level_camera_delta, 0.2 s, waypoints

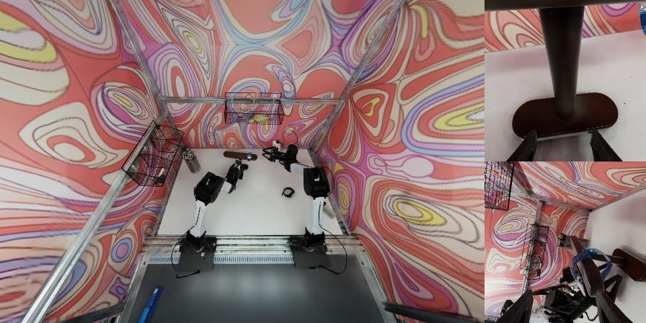R 156 702 639, -95 2 31, 8 97 21, 61. L -24 861 615, 22 38 90, 97 2 -25, 49. Camera 896, 0 78 62, 100 0 0

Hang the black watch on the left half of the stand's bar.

R502470494487497500499 L500470470508500496501
